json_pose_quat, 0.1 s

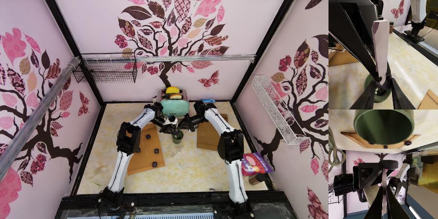R 400 -10 180, -28 89 -36, -95 -31 -4, 9. L 397 9 134, -28 -87 -41, -95 31 1, 31. Camera -85 39 907, 65 5 -76, 8 -100 0
{"right": {"position": [0.400, -0.010, 0.180], "rotation": [0.343, -0.674, 0.476, 0.449], "gripper": 0.009}, "left": {"position": [0.397, 0.009, 0.134], "rotation": [0.441, 0.496, -0.677, 0.318], "gripper": 0.031}}

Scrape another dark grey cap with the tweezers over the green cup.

{"right": {"position": [0.403, -0.003, 0.180], "rotation": [0.370, -0.699, 0.441, 0.424], "gripper": 0.000}, "left": {"rotation": [0.440, 0.495, -0.679, 0.318], "gripper": 0.020}}
